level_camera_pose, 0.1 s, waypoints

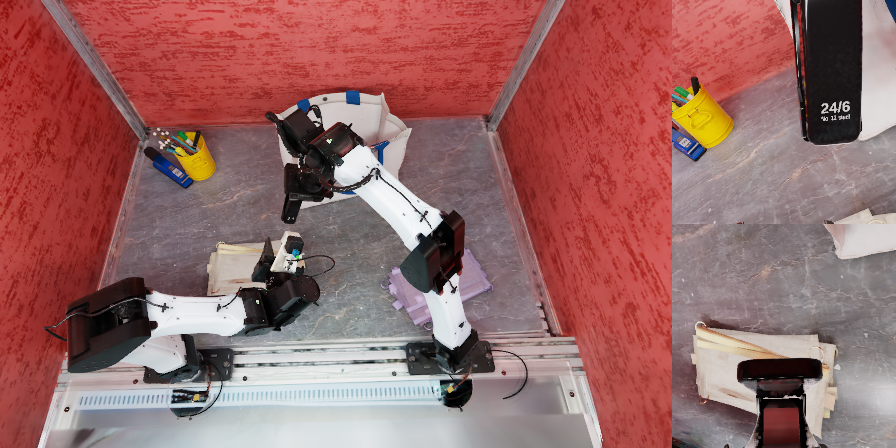R -90 704 443, -38 91 14, 92 37 10, 27. L -147 776 357, -17 18 97, 88 48 7, 35. Camera 934, -1 88 47, 100 1 0
R477676361462591514592537510027 L463694339483518597588548507035

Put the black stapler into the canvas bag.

R482658358453584526586537536000 L453699342491536593590544492034
